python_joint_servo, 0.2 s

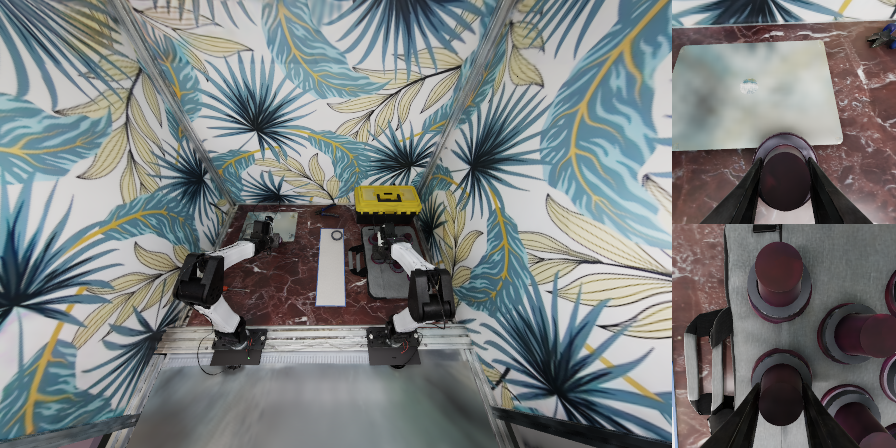R joints 3 88 55 -35 3 3, 340 -293 72, 36 -2 -93, -1 -100 2, 41. L joints -10 99 56 -5 -6 -7, 438 242 70, 66 -2 -75, -3 -100 0, 44. Camera -110 -56 888, 62 -2 -79, -2 -100 2
right.servo_j([0.053, 1.530, 0.959, -0.611, 0.045, 0.049])
right.gripper.move(0.041)
left.servo_j([-0.173, 1.727, 0.980, -0.095, -0.106, -0.117])
left.gripper.move(0.044)

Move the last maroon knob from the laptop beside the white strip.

right.servo_j([0.035, 1.537, 0.938, -0.562, 0.011, 0.034])
right.gripper.move(0.000)
left.servo_j([-0.278, 1.603, 0.869, -0.102, -0.221, -0.227])
left.gripper.move(0.000)
